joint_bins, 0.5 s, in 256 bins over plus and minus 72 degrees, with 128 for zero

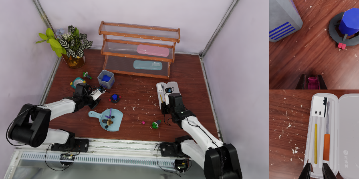R joints 19 56 22 -15 4 5, 258 -235 62, 63 12 -76, 19 -98 0, 17. L joints -13 79 26 0 12 32, 288 192 27, 51 -34 -79, -72 -67 -18, 15. Camera -135 -40 883, 51 0 -86, 4 -100 2

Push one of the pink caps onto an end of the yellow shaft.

128 128 128 128 128 128 45 127 128 128 128 127 128 0
